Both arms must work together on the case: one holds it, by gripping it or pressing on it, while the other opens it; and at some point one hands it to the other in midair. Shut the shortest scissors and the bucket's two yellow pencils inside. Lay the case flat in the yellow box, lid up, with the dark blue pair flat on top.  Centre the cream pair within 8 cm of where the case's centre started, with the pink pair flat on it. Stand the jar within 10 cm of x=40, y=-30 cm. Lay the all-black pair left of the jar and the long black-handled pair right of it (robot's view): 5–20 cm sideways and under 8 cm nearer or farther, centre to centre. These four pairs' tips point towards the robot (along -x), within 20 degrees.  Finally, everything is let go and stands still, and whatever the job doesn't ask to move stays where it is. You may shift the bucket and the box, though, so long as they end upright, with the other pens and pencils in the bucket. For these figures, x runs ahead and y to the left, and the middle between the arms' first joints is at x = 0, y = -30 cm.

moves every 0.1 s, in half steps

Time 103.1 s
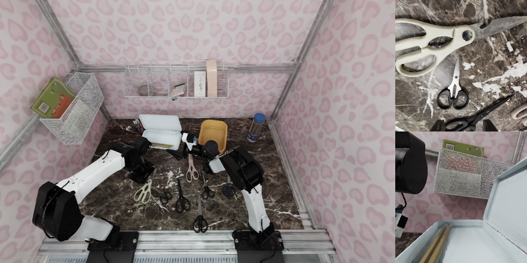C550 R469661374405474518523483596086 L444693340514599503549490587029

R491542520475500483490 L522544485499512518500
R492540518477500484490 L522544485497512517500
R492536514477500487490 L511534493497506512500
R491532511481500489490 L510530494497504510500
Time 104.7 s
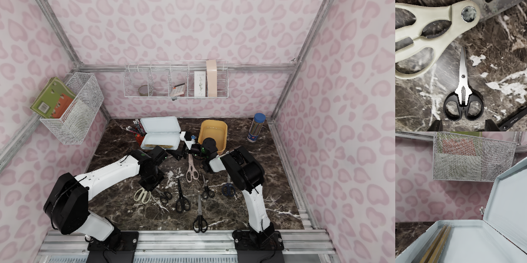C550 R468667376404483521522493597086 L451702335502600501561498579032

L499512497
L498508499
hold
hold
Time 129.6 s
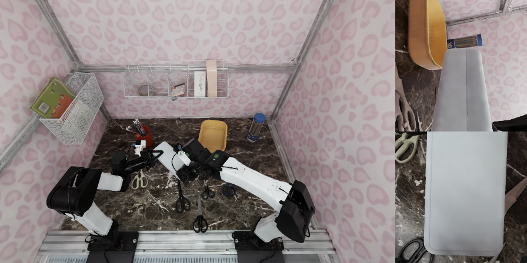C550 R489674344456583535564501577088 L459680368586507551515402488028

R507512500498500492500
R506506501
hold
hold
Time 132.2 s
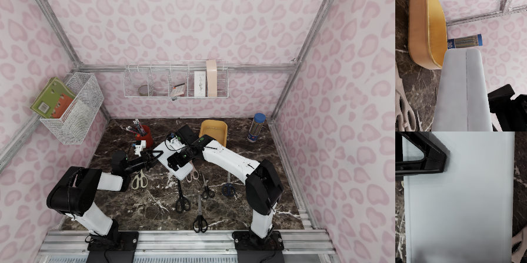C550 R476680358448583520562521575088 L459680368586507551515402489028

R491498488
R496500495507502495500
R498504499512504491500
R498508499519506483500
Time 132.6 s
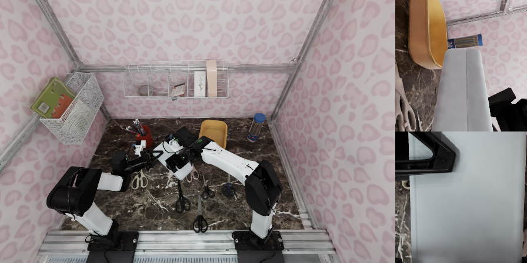C550 R475681357450584522563518575088 L459680368586508551515402489028

R497510501523508481500
R499510502523508481500
R498510503522508482500
R500506504516506488500
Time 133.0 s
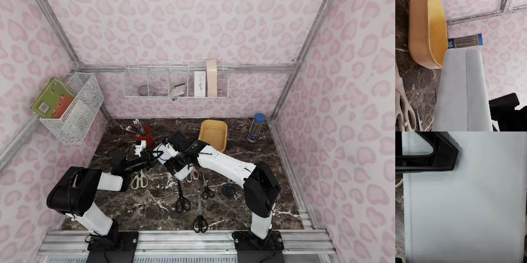C550 R475682357459586531566504575088 L459680368586508551515402489028

R500504504511504493500
R501506505506502497500
R501512505
R503516506
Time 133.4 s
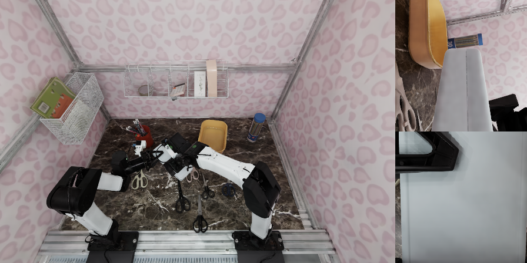C550 R475683357459585533566503575088 L459680368586508551515402489028

R504516509
R502510508
R502506508
R501502505
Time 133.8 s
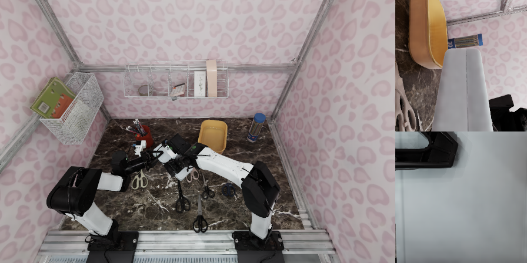C550 R475685357460585533566503575088 L459680368586508551515402489028

R501502505
R502502504504502498481
R502502504504502498481
R502502504504500498486
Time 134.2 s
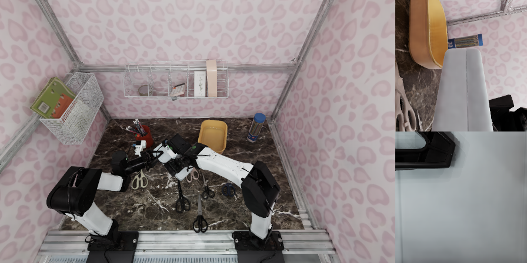C550 R475685357460585533566502575085 L459680368586508551515402489028

R502502504502500497486
R502502504501502498486
R502502504
R502502504
R502500504
R502500504
R502500504
R502502504
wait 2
L500498500500500500540
L500498500500500500540
L500498500500500500533
R494486494
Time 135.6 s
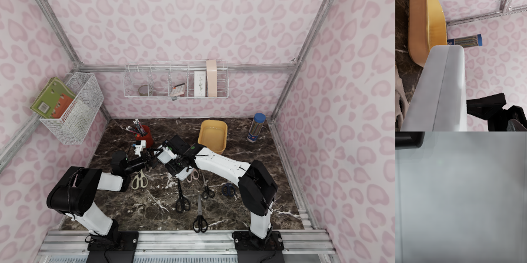C550 R476688359464587535568499573085 L459680368586507551515402489068

R493480492500496507490
R493480492500496507490
R494482494499496506490
R494482494500496507490
R496482495501498505490 L479498488
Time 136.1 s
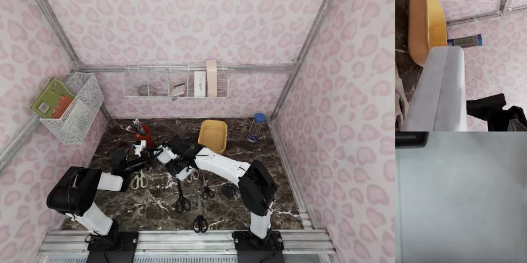C550 R476687358463587534568499574085 L459680368586507551515402489069

R498482496 L458498476
R498486499 L438496460
R498494499 L426500448
L442504448499506502500
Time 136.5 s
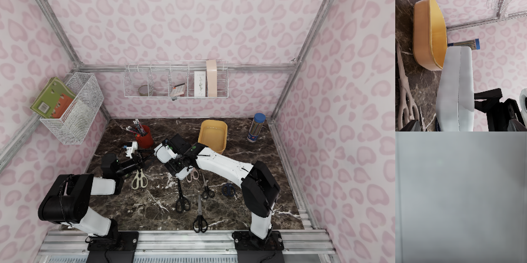C550 R475685358461585535567500574085 L448678365584506554515402488069

L450506446498510503500
L453508445496510502500
R517508519495510497490 L462512450493508512500
R534510538490518497490 L475516455491508520500
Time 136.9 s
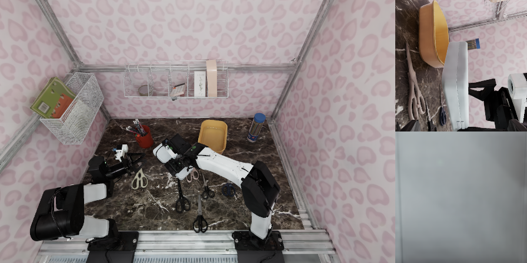C550 R476685358462586535568501574085 L440676359583509555518403487069

R550514557486528496490 L486520457487510530500
R562516573484538495490 L483526462483508534500
R554520566484536495490 L483536462478504534500
R554530559483536493490 L481546457474504533506
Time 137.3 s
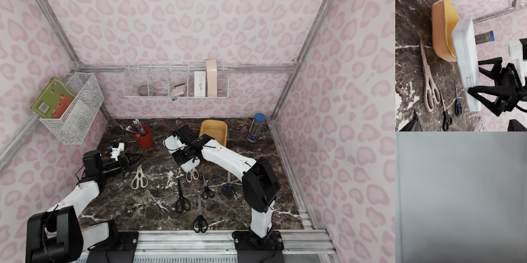C550 R485684369467587537579504561085 L437674356582523553534407487070

R557534558482538492490 L480546454473502535506
R551532555482536492490 L478536457477502535500
R556530560484538491490 L479528456481502537500
R564530562484542491490 L478526455482504538500
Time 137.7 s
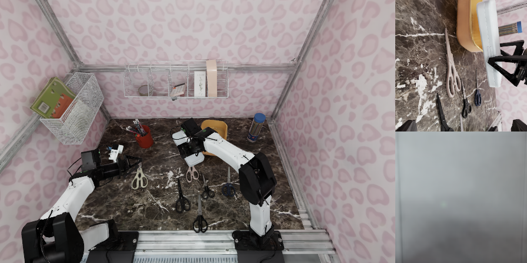C550 R492686378474590536588506547085 L434677353576541550550414495074

R561530558487540490490 L476522458482502536500
R563532559487540490490 L475520460483502537500
R566534561487542490490 L474518457482504538500
R560534556487540490490 L475516460483504537500
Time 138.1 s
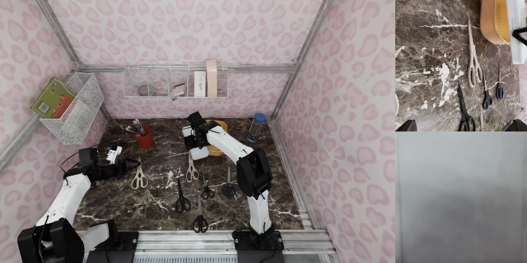C550 R501687388482591537595507530085 L430679349567557547565424499074

R566534559487542490490 L475514460483504537506
R570534559488542489490 L476516458482504538506
R566534554488540489490 L476514461483504534500
R570536554490542490490 L476512461482506536500
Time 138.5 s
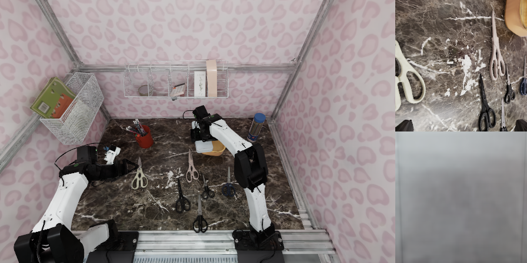C550 R509689398490592538599506512085 L426680345556571543578437502080

R572538555490544490490 L475512460481506537500
R568538551490542490490 L477510459482506536500
R568536551491540488490 L472510456481506540500
R566536542491538488490 L469510454480506542500
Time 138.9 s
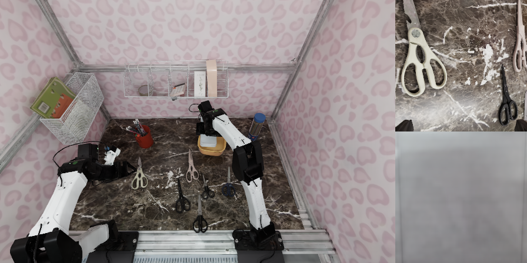C550 R518690408498592538600505494085 L423680342542583537588453504080

R551534527490530490490 L472508461482506536500
R538534510490522490490 L469508457480506539506
R527532497490514490490 L468510456477506540506
R520530493490510490490 L475508460481504533500
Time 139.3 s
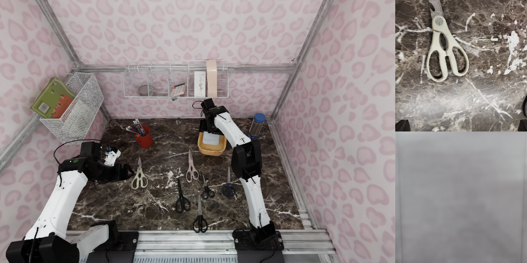C550 R522691411502593537599504485085 L419680338527591531595470503085

R515530495492508491490 L471508462481504533500
R513528498493506492490 L473508463480504530500
R513530498493506492490 L474504464481504528500
R511526497492504493490 L475504467482504527500
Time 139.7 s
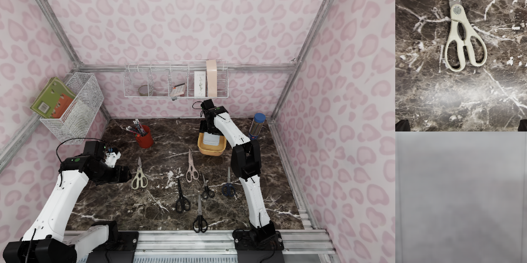C550 R523692411504593536599502483085 L417681336516595526598483503085

R508518498496504495490 L475506467482502524500
R505506499 L477506468482502524500
R504496500 L477506468482502524500
R502496501 L484506472483502518500
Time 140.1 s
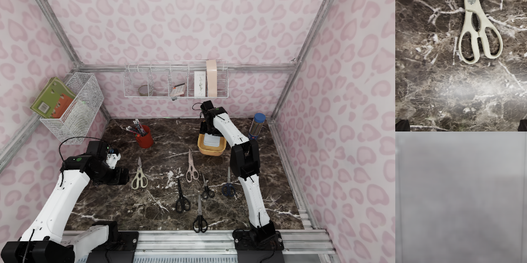C550 R524695410507594534598499482085 L414681333505597522600495501085

L486506476486500513500
L490504481487498506500
L494504483488498505500
L496504484489498503500
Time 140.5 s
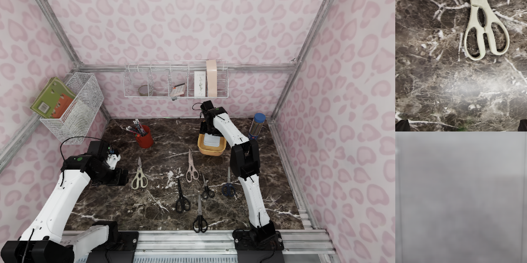C550 R524695410507594534598499482085 L413681332501598520600499500085

L497504485490500501500
L498504487492498502500
L498502492
L499500495
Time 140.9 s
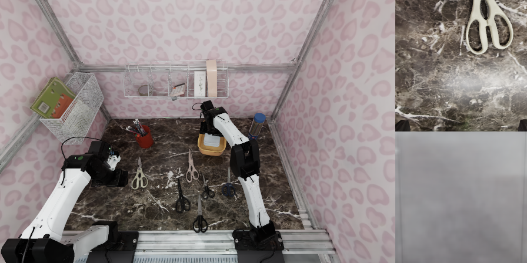C550 R524695410507594534598499482085 L413681331500599517600500501085

hold
hold
hold
hold
R500514500
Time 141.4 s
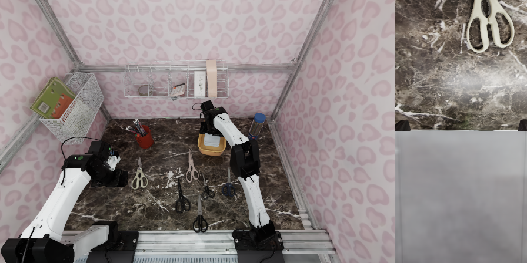C550 R524695410507594534598499482085 L412681330500599516600500501085

R500532500
R498552499
R497554505
R495546513507498504490
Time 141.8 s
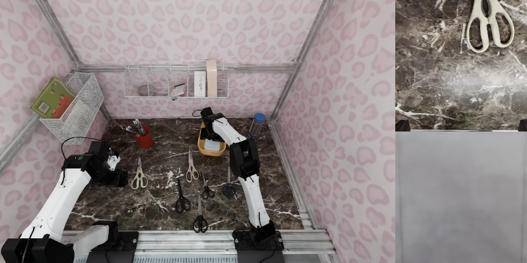C550 R525707408509595530598497482085 L412681330500599516600500501085

R493536517509500505490
R490524517509498505490
R491524516507498504490
R493524512505500503490
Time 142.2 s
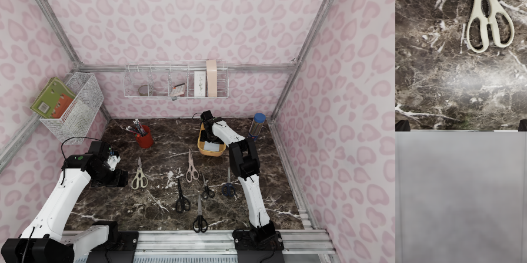C550 R524711409508594532598498482085 L412681330500599516600500501085

R493526508
R495528504
R498530503
R498532503
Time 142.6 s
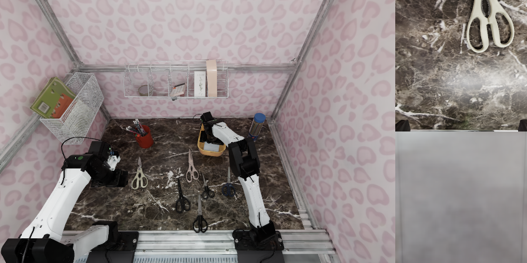C550 R524713410507594534598499482085 L412681330500599516600500501085

R498534503
R497536501
R498534499
R498532499
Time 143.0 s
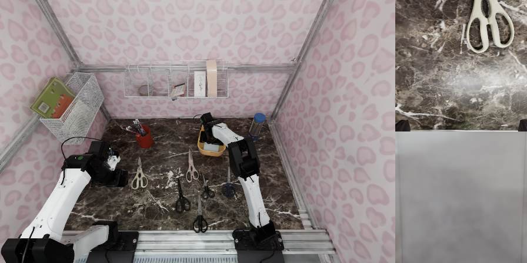C550 R524714411506593535598500482085 L412681330500599516600500501085

R499530497
R499528497
R499528497
R500528496496500500514
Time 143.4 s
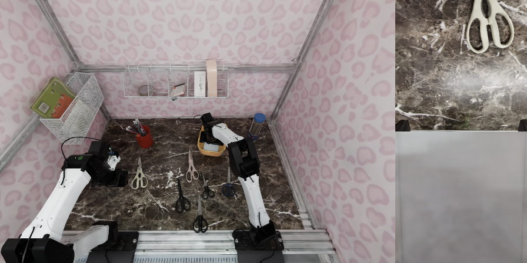C550 R524715411506593536598500482085 L412681330500599516600500501085

R500526496496500500505
R500520496
R500516496
R501514494
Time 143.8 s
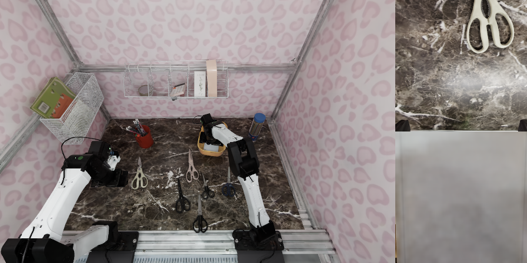C550 R524717411506593535598500482088 L412681330500599516600500501085

R501510494
R500504496
R500500496
R500500496
R500500496
R500500496
R500500496
hold
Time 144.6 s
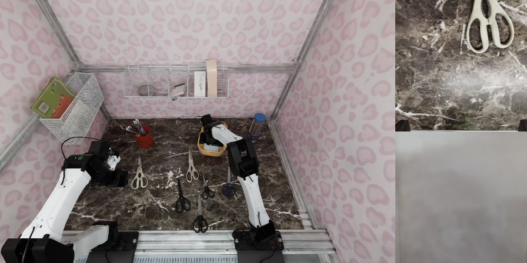C550 R523718411506594534598500482088 L412681330500599516600500501085

hold
hold
hold
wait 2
R500472500
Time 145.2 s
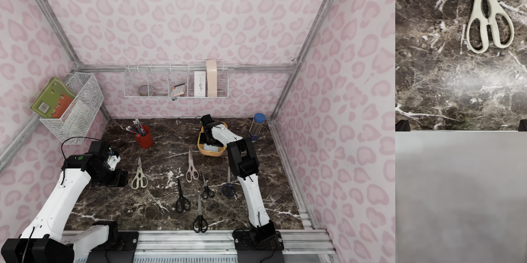C550 R524718410507594533598500482088 L412681330500599516600500501085

R500444500
R499424502
R498408508
R498406508506500501500
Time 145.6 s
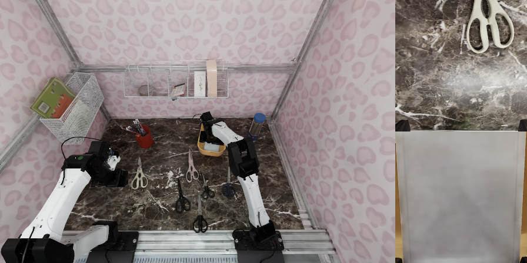C550 R524713410507595531598498482088 L412681330500599516600500501085

R500404504506500501500
R509392468508498502500
R519382435511498502500
R525390413512498503493
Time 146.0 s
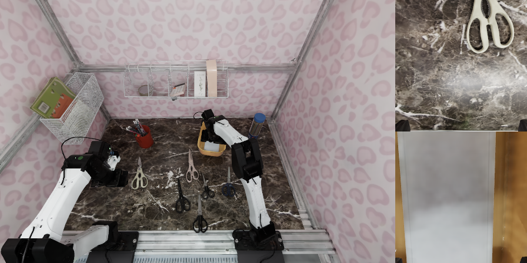C550 R527704402508595529598497482087 L412681330500599516600500501085

R518400420517498503493
R510422430519496504500
R502448460517498503500
R505460459518498501488
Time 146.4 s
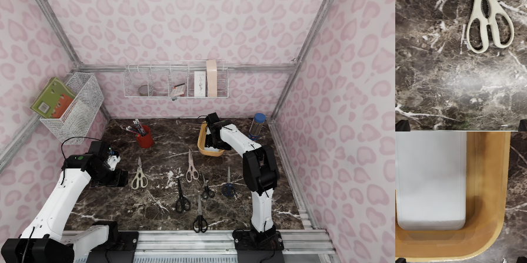C550 R530696388507595530599498483079 L412681330500599516600500501085

R509462457520498502488
R514462436520498502493
R507452460521498503500
R507454465523500504486
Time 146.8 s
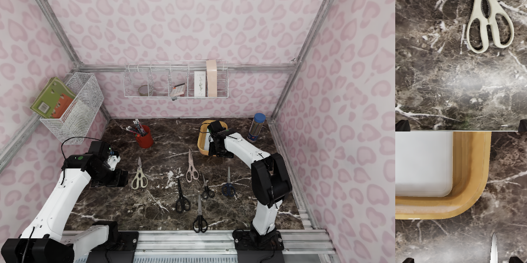C550 R533695377507595532599498485067 L412681330500599516600500501085

R510462459522500501487
R515474437518500501493
R511470458518500501500
R511472460520500502489
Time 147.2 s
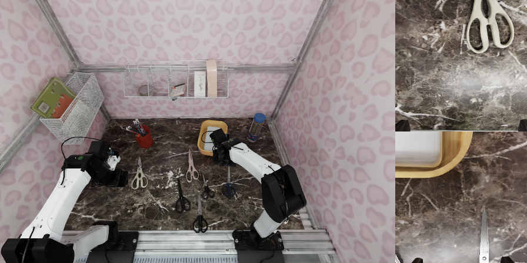C550 R535695366507594533599498485057 L412681330500599516600500501085

R512478456520500502489
R516486436518500501495
R511480458518500501500
R510488462520500502494
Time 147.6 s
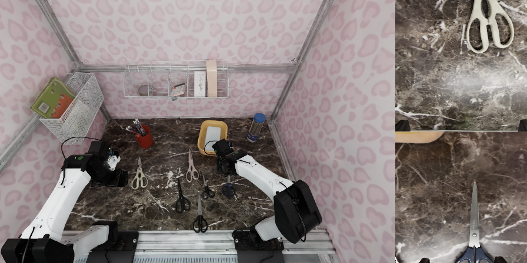C550 R538696354507593537599498486045 L412681330500599516600500501085

R511498465518500501494
R514506455516500500500
R511500465518502501500
R504490486517502503500
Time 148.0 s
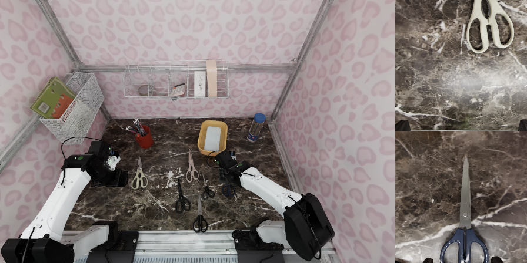C550 R541700345507592538599497487041 L412681330500599516600500501085

R501490494517502503500
R501492498517502503500
R503496495515502502500
R502494497515502502500
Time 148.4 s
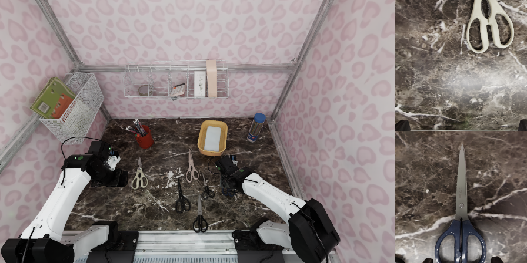C550 R542702341507592539599498487041 L412681330500599516600500501085

R499490502515500502500
R499490502514500504500
R501490503514500504500
R501490503514502504500
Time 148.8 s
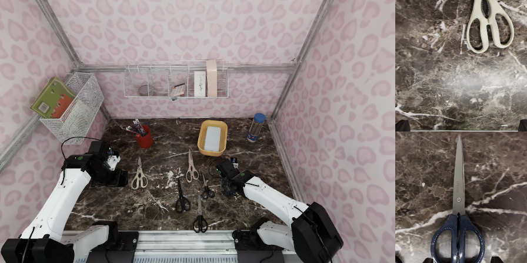C550 R542704339507591540599498487041 L412681330500599516600500501085

R497488505512500503500
R497486510512500503500
R496484514513500501500
R496484514513502501500
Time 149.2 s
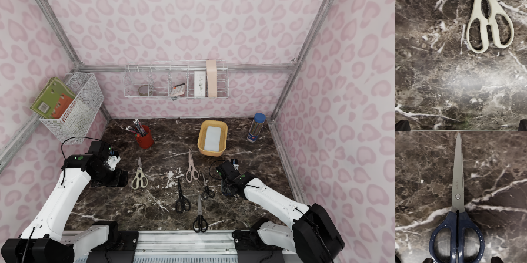C550 R542704338507591540599498487041 L412681330500599516600500501085

R496482514512502503500
R496482514512500503500
R497484512511500502500
R498490508507500500500
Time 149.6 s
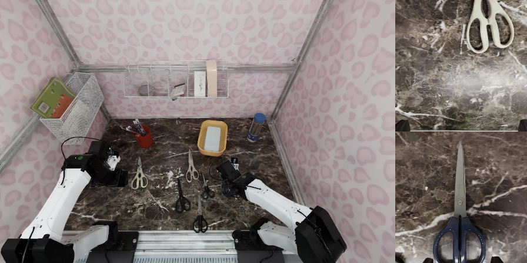C550 R542702340506589545599500487041 L412681330500599516600500501085

R501498503
R500500500
hold
hold
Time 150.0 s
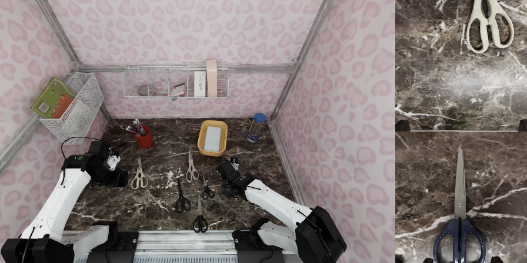C550 R542702340507589546599499487041 L412681330500599516600500501085

hold
R501512514
R502524529
R504540549
R504550558497500501500
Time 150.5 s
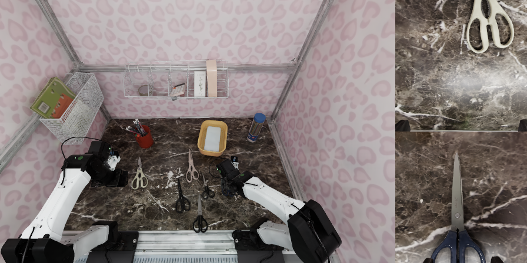C550 R543705343508589546599498485041 L412681330500599516600500501085

R496536546
R490534541501494505500
R491532536503494506500
R492536530500494504500
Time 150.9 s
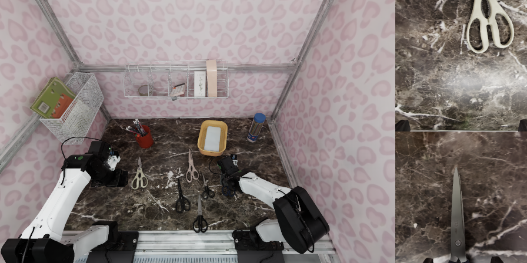C550 R544711350509589546599498483041 L413681330500599516600500501085

R493536519498494503500
R490532513500494504500
R492530507500494504500
R495528504
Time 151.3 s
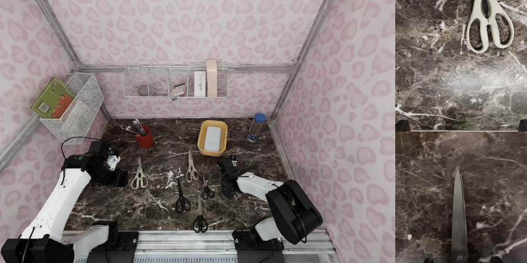C550 R544716352508588546599499484041 L413681330500599516600500501085

R495520504
R494518506
R494520503
R496526500
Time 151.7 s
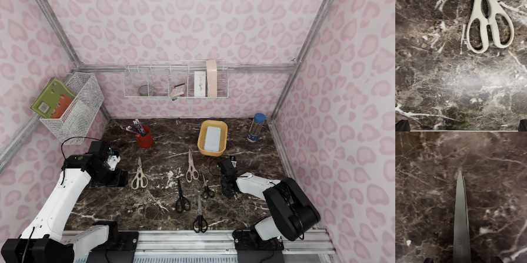C550 R543717352508588547599500484041 L413681330500599516600500501085

R497526498
R496520500
R495512501
R496508500
